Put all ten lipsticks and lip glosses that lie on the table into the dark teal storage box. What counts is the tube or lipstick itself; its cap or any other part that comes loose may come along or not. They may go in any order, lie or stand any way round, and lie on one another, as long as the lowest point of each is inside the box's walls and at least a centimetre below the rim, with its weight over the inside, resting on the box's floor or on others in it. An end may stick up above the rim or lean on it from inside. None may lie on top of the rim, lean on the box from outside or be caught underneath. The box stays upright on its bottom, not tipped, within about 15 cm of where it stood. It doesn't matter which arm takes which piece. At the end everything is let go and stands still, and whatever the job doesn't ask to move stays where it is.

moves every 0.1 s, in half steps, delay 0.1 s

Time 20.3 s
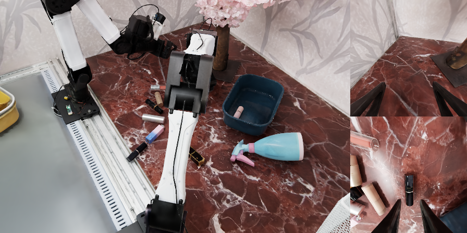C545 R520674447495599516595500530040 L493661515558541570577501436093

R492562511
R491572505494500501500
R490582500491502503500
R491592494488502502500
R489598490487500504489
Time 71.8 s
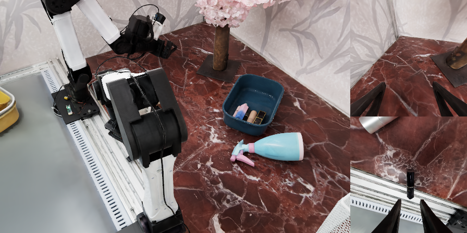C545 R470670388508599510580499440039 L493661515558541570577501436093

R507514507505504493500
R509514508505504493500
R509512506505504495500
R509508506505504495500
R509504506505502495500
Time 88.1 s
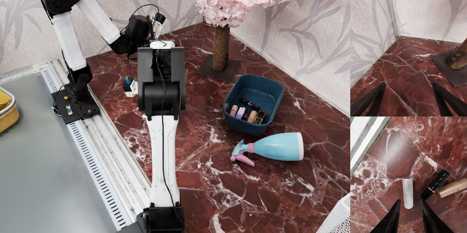C545 R484674428483599504523500597042 L493661515558541570577501436093

R495498495
R499498494
R501498494
R501498496
hold
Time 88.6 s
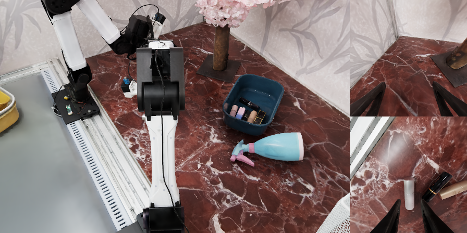C545 R484674428483599503523501597042 L493661515558541570577501436093

hold
hold
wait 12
R498516502
R496534501
R494544501
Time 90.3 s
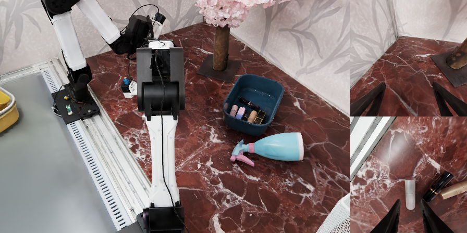C545 R484674428483599504523500597042 L493661515558541570577501436093

R492552497
R492550497
R494546499
R496540499
R498540498
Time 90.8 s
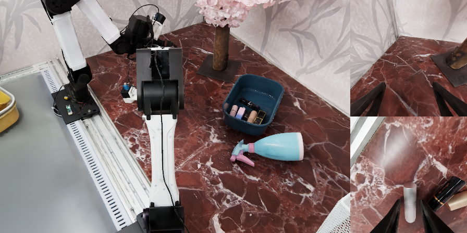C545 R483681428483599504522500598042 L493661515558541570577501436093

R499542496498502500489
R499542496498502500489
R499536494498502500480
R499536492496502499486
R507496495500502498474
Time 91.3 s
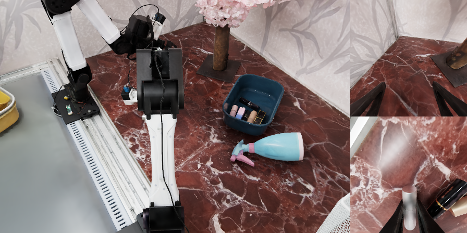C545 R483682428482598504522500598022 L493661515558541570577501436093

R515456496504502499478
R536438504511506498479
R553418513519508497479
R571408526529510495490
R582408532534514493490
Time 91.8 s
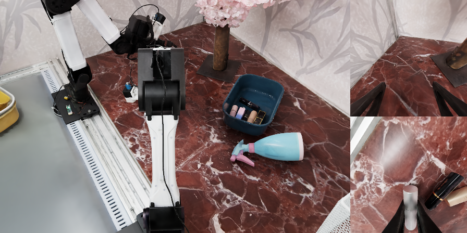C545 R489674429483598510526495596022 L493661515558541570577501436093

R559434524526510492490
R536462514517504493490
R517482507511500494490
R511486506509500495490
R512486504507500495490
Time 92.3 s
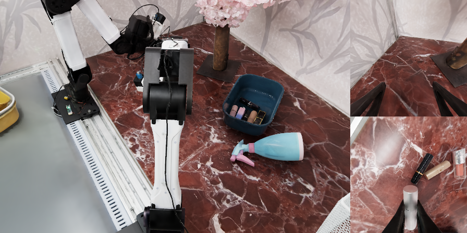C545 R494669431484597516529489595022 L493661515558541570577501436093

R510486504507500495490
R508486503507500497490
R506486503507500497490
R504492503
hold
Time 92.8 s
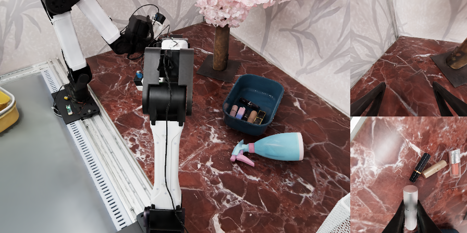C545 R495667431486597519528485595022 L493661515558541570577501436093

hold
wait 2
R519500505502502500490
R538496512508502499490
R563490521514502500490
R579484525518502499490
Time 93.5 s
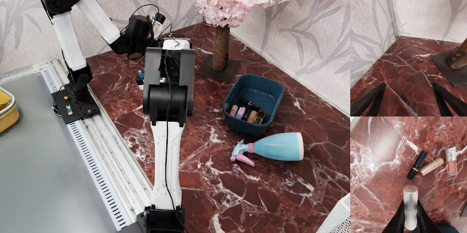C545 R499667433487597522529482594022 L493661515558541570577501436093

R582476530523502498490
R578470533525502498490
R571466536527504496490
R573464536529508497490
R575462539529512495490
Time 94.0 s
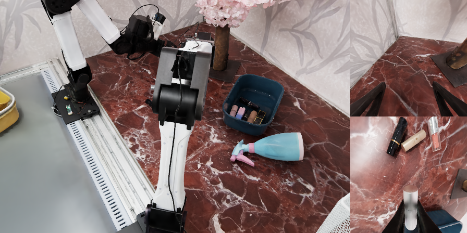C545 R517664437493594534533470589022 L493661515558541570577501436093

R577460539529514495490
R579462539527514494490
R580464542527514494490
R584462544525514494490
R585460549525514494490
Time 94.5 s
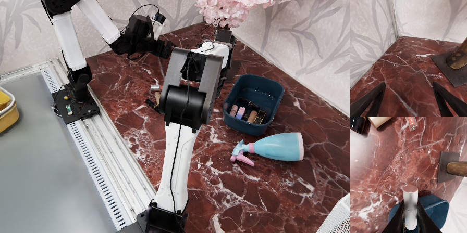C545 R533660440501589546541458581022 L493661515558541570577501436093

R588466553521514495490
R589482551516514499490
R587504547510512502490
R587516541508512503490
R583522538505512507490
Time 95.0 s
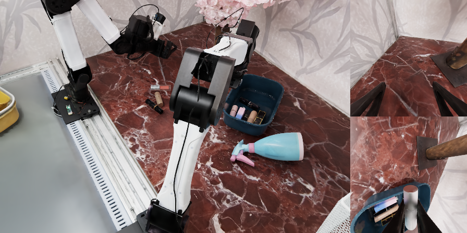C545 R553653448511583555547447570022 L493661515558541570577501436093

R581526536503512509490
R576540533500512510490
R570556528498512512490
R554580519493512515490
R540590517493512517490
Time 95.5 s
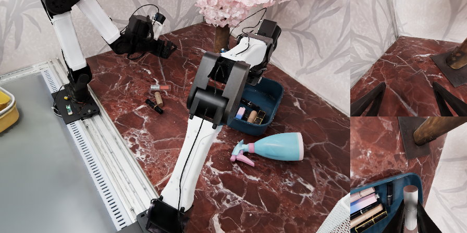C545 R568659454514582555553447566022 L493661515558541570577501436093

R521576510495510515490
R509570510497510516490
R505560509500508512490
R504562511500508512490
R505570509498508512490
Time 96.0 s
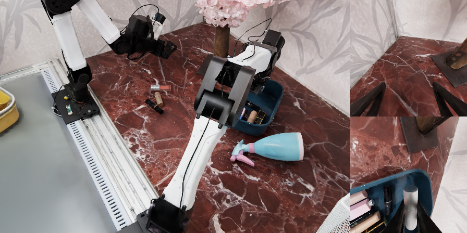C545 R570665454513584553558450565022 L493661515558541570577501436093

R503566507498506512490
R501562504496506512490
R499556504498506512490
R499554506498506512490
R499554506496506512490
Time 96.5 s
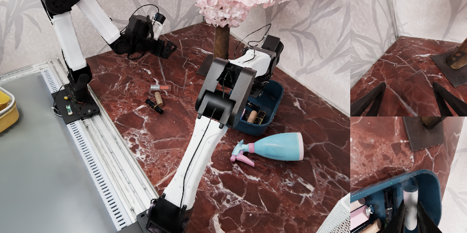C545 R570670454512585551560453564022 L493661515558541570577501436093

R497556504496506510490
R497554506499504508490
R499544506501504506490
R499542506501502506514
R499536506501502506512
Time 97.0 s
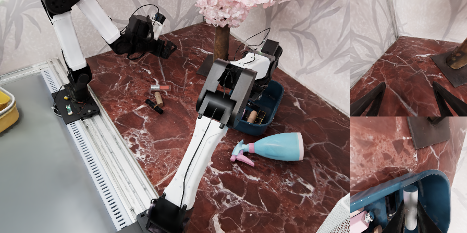C545 R569674453511586550562455564027 L493661515558541570577501436093

R499532508501502506510
R497534506499502506500
R497534506499502508500
R497534504499502508500
R498526502
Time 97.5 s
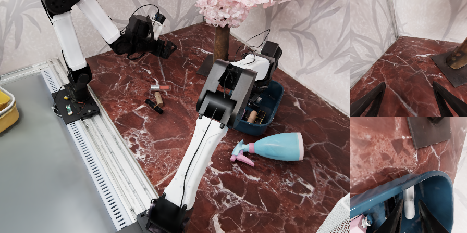C545 R569677454510586550563456564033 L493661515558541570577501436093

R500508502
hold
hold
hold
R504480501500500498500
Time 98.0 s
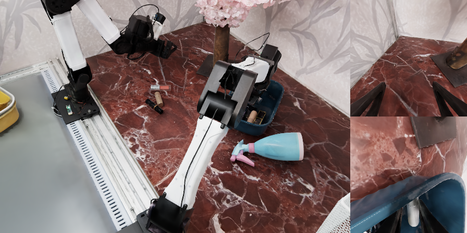C545 R569679454509586550564456563033 L493661515558541570577501436093

R506460499503500496500
R504432499504502499500
R501410496506504499500
R487388494508508503507
R475376492507512505507
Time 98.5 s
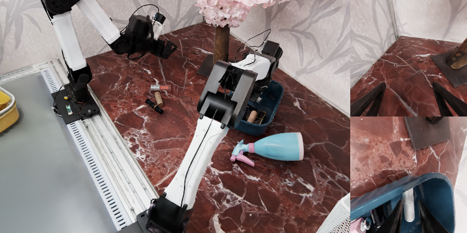C545 R569675455509586551565457562035 L493661515558541570577501436093

R455364492509512508505
R442356494511514508500
R421366497513512510500
R407384497510512512500
R398410491506512513500
